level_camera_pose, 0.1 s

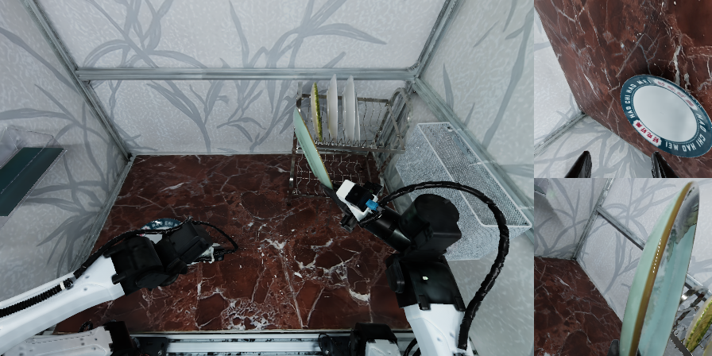R 127 398 307, -73 -1 68, 59 -50 63, 6. L -232 616 284, -17 73 66, -12 65 -75, 40. Camera 799, 0 77 64, 100 0 0
R532599327427499568559450563006 L442654321483573566488565425040

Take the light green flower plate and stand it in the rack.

R540596327438501579574465558000 L439658319474566571501574432040
